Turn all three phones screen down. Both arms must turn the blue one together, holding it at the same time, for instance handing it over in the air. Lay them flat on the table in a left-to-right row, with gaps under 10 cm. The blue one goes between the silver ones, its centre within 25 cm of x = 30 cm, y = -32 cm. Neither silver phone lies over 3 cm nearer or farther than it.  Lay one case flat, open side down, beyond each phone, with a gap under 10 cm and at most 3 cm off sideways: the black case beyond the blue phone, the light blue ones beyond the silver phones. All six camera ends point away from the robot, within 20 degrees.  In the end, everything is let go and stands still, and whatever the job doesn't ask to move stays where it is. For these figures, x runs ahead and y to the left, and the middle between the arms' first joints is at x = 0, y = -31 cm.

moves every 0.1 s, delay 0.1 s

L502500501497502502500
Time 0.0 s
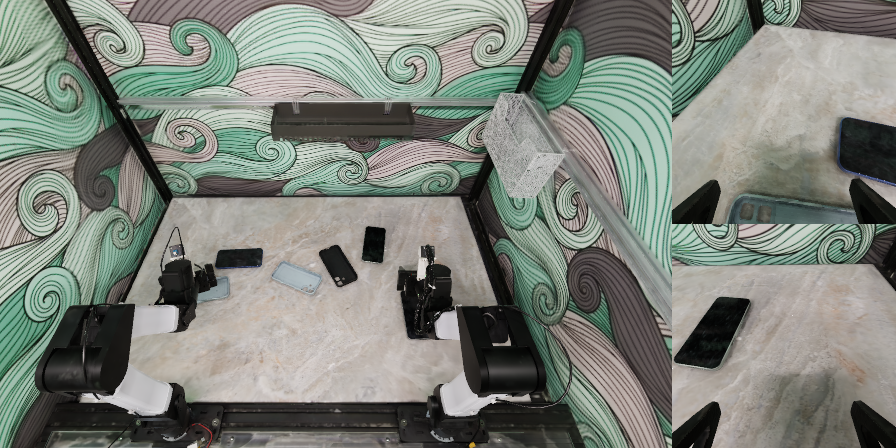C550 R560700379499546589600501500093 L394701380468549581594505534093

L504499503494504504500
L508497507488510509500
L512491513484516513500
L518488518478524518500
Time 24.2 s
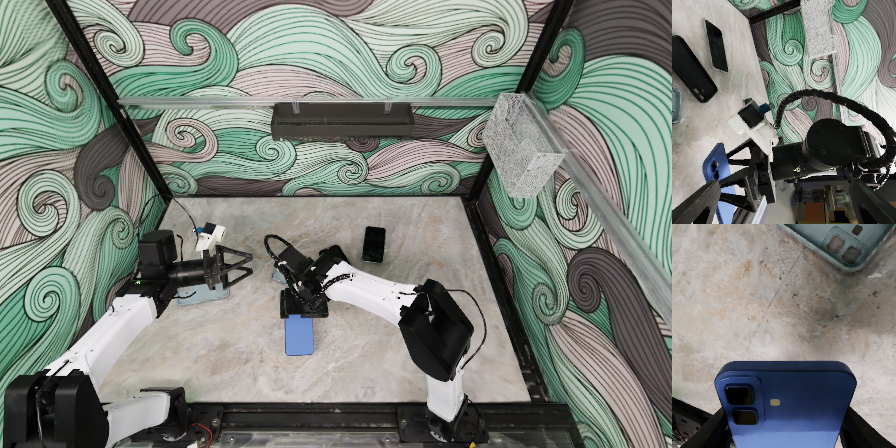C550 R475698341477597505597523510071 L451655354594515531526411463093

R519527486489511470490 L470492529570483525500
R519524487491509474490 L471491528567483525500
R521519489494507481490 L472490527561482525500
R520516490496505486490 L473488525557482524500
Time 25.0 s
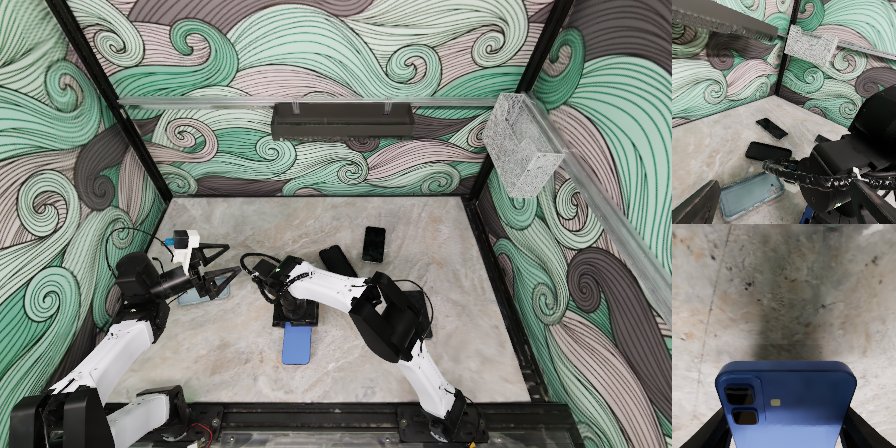C550 R475710339500600498600500500071 L441653358585501552552484416093

R514523492497501493490 L485494519521486509500
R513521493498501494490 L486497518515487507500
R513516493498501494490 L486498518511488505500
R513513493498501494490 L487498518509488504500
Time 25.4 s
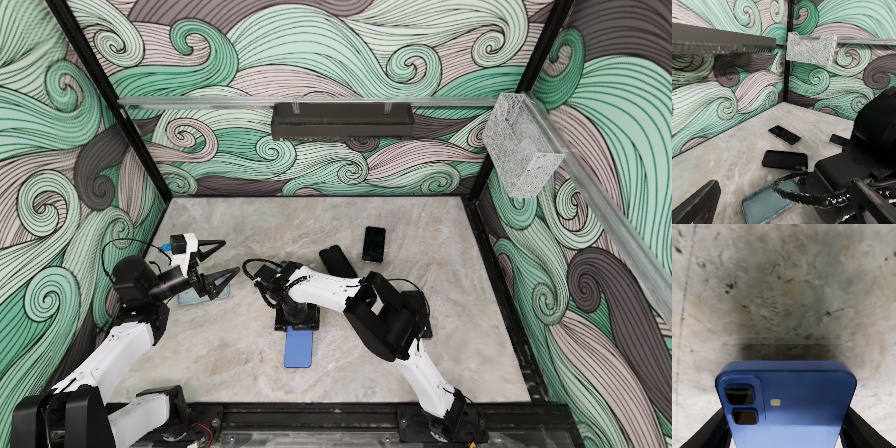C550 R476715339501600498600499499071 L441652358585499553553496415093

R513510492498501494490 L487499518508488504500
R515508492497501493490 L487499517508488504500
R515507491497501493490 L487499517508488504500
R515506491497501493490 L487499517508488503500
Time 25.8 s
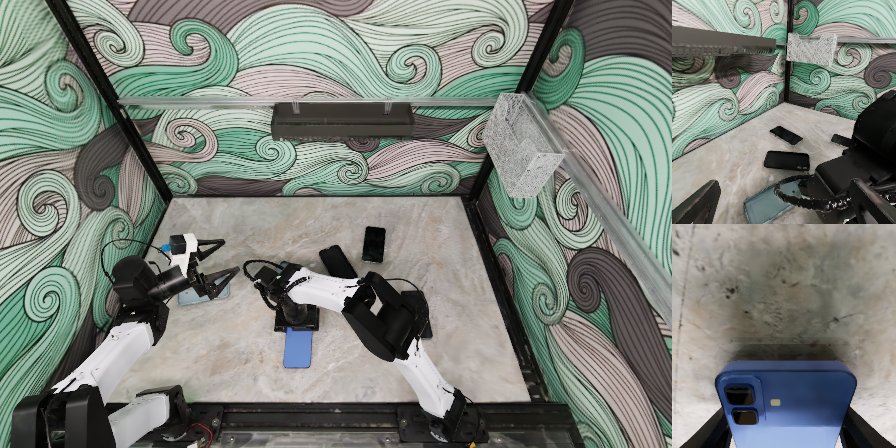C550 R475716339501600498600499499071 L440651358585499553553497415093

R515506491497501493490 L487499517507488503500
R515506492497501493490 L487499517507488503500
R515506491497501493490 L487500517507488503500
R515505492497501493490 L487500517507488503500
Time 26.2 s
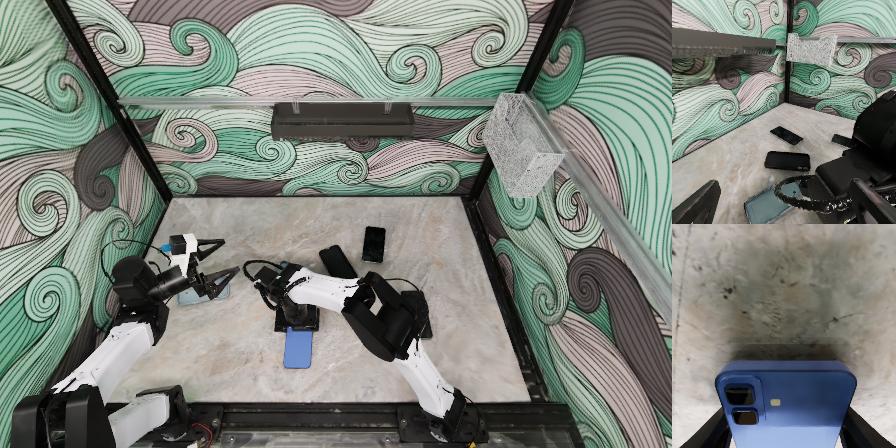C550 R475716339501600498600499499071 L440651358585499553553498415093

R514505492497501493490 L487500517507488503500
R514505492497500493490 L487500517507488503500
R515505492497500493490 L487500517507488503500
R514505492497500494490 L489500516505489503500
R514505492497500494490 L491501514504491502500
R514505492497500493490 L493500510502493501500
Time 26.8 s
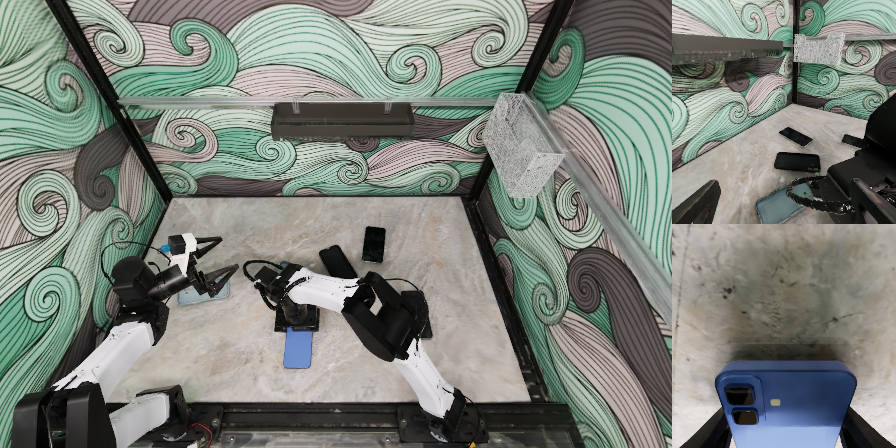C550 R475716339501600498600499499071 L439651361582498558558503418093

R514505492497500493490 L494500508501495501500
R514505492497500493490 L495500507501495500500
R514505492497500493490 L495500507501495500500
R514505492497500494490 L496500507500496500500
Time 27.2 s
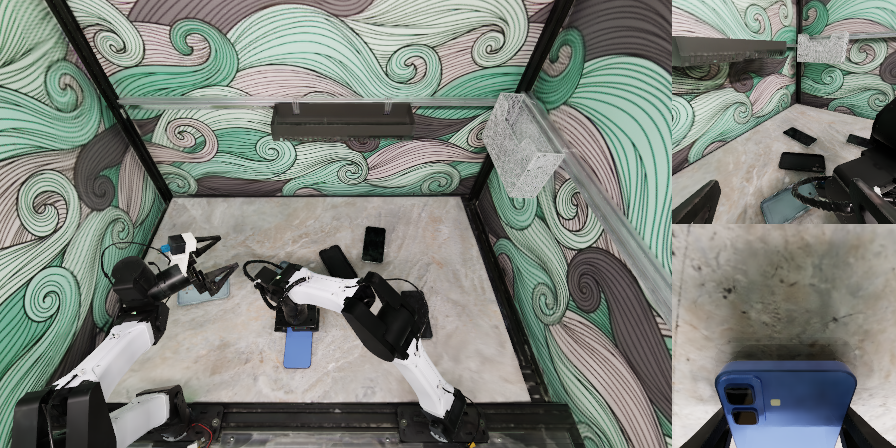C550 R475716339501600498600499499071 L438651361581497558559504419093

R514505492497500494490 L496501506500496500500
R514505492497500494490 L496500506500496500500
R514505492497500494490 L496500506500496500500
R514505492497500494490 L496500506500496500500
R514505492497500494490 L496500506500496500500
R514505492497500494490 L496500506500496500500
R514505492497500494490 L496500506500496500500
R514505492497500494490 L497500505500496500500
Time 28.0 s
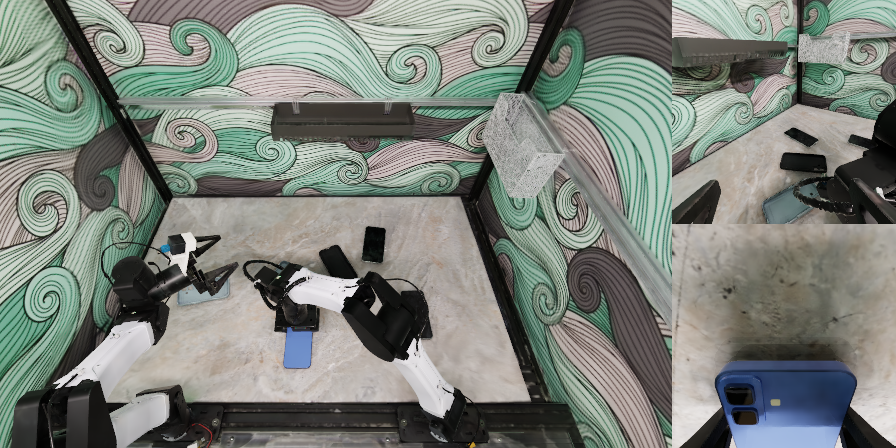C550 R475716339501600498600499499071 L438651362580498559560504420093

R514505492497500494490 L497500504
R514505492497500494490 L498500503
R514505492497500494490
R514505492497500494490
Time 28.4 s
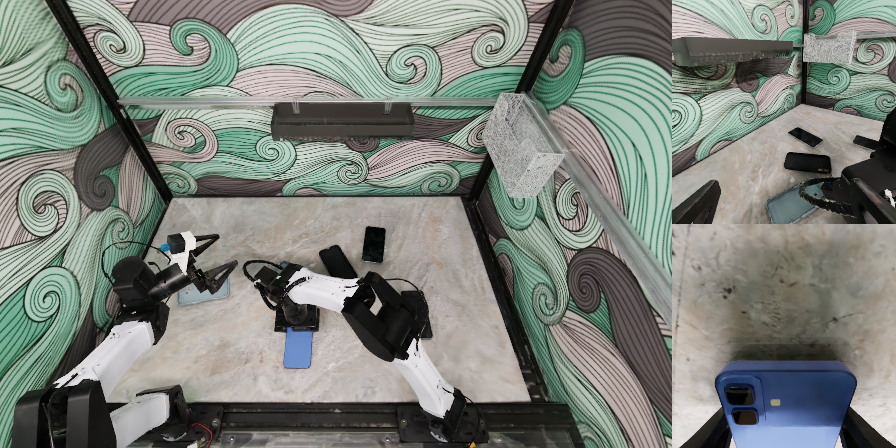C550 R475716339501600498600499499071 L437651363579498561561504421093

R514505492497500494490
R514505492497500494490
R510503494498500496490
R506501497499500497490
R506501496499500497523
R506501496499500497523
R505501496499500498517
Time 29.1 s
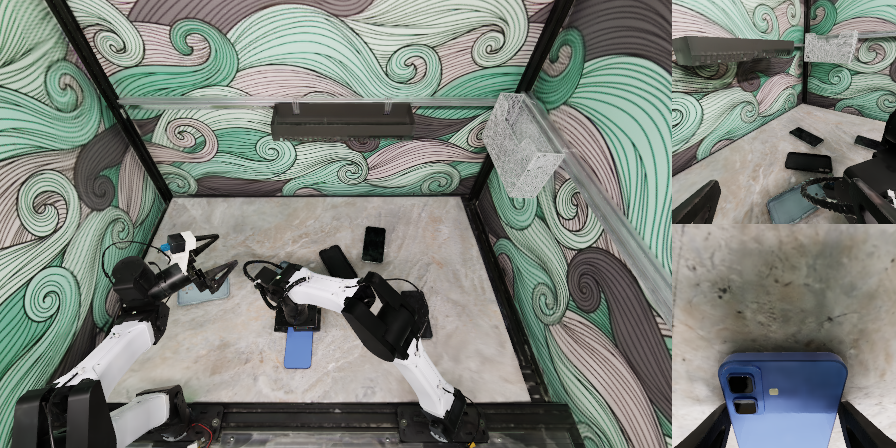C550 R478716339505600499600495499091 L437652363579498562562504421093

R498503498
R497503497
R497503497
R497497497
R497491497
R497480497
R497468497
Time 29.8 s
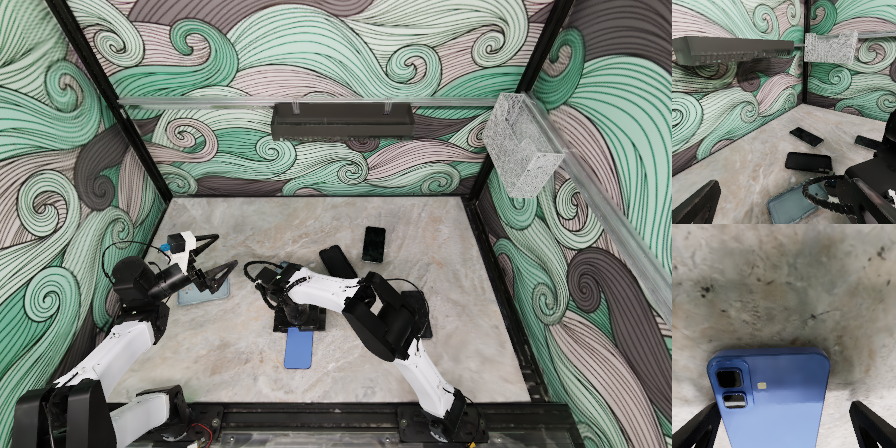C550 R479715338506600498600494499091 L437652363579498562562504421093

R496459499499500503500
R495454502501500506500
R509458504502500508500
R522462505504500510500
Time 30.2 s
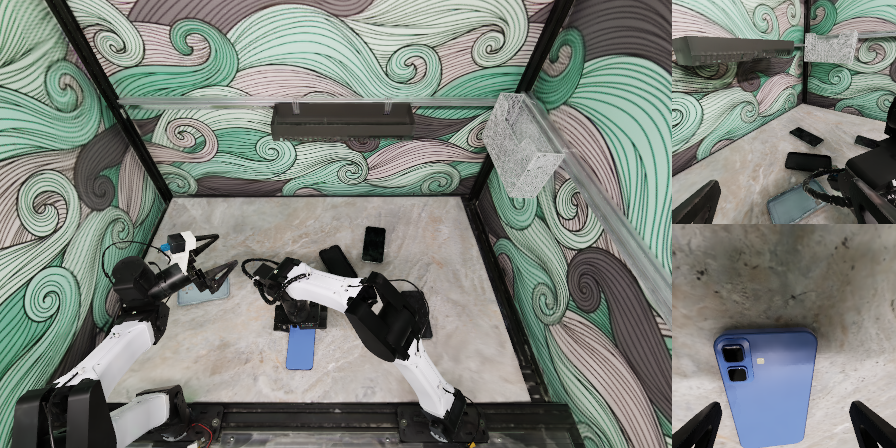C550 R481709337510599495600490499091 L437652363579498562562504421093

R543467508506499512500
R556474514508499513500
R566479519511498514500
R569482523514497515500
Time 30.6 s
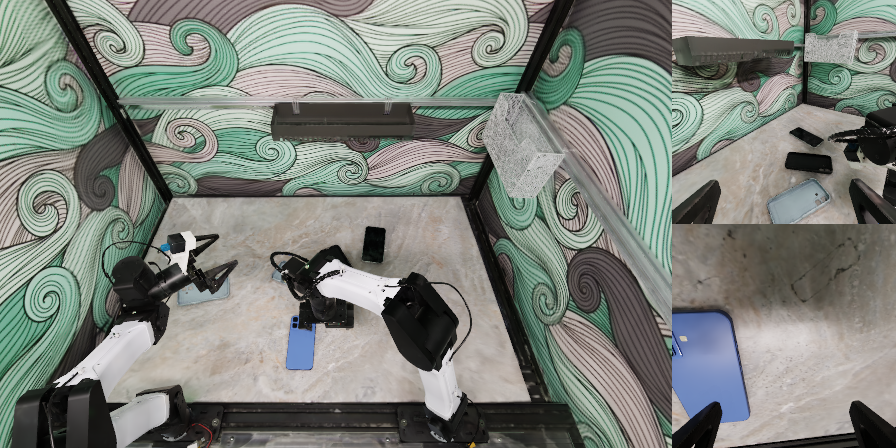C550 R503703335507600496600493496092 L437652363579498562562504421093

R573486525517495514500
R576488527520494512500
R575492528521493508500
R574494529522491504500
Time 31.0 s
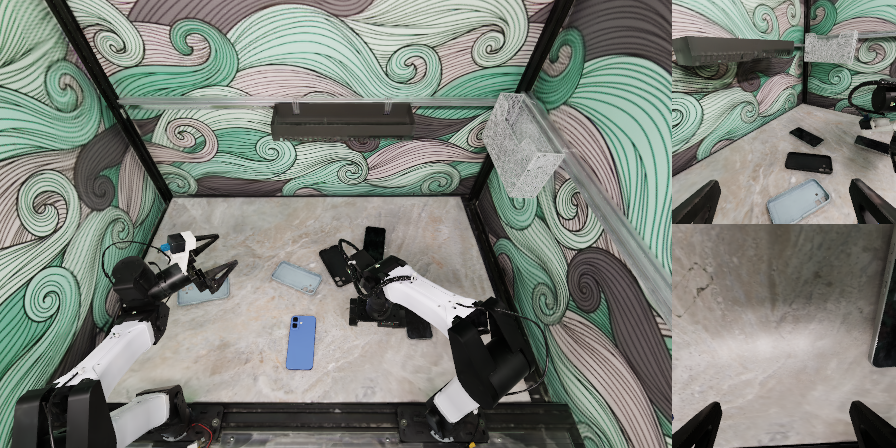C550 R534702336500600504600501492092 L437652363579498562562504421093

R564495529521490502500
R558496529520490500500
R541494528517490499500
R529493526516490499500
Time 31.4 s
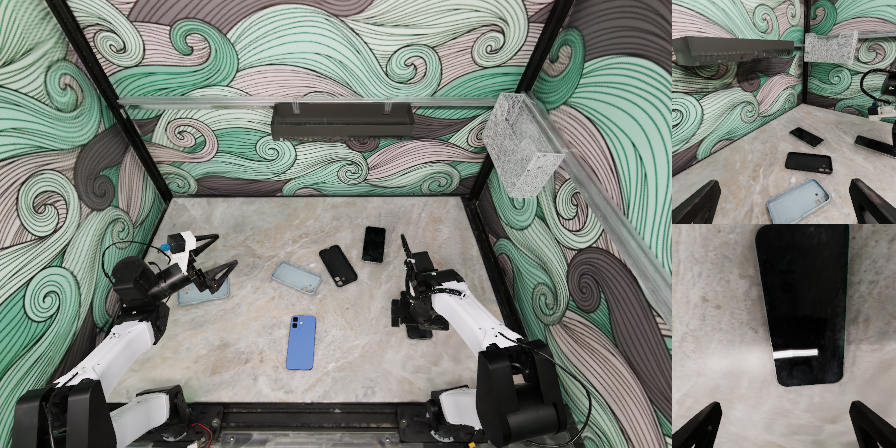C550 R556704338500599513600501492092 L437652363579498562562504421093

R513491524514491499500
R504490522513493500500
R500489521512495501500
R499489520511497501500
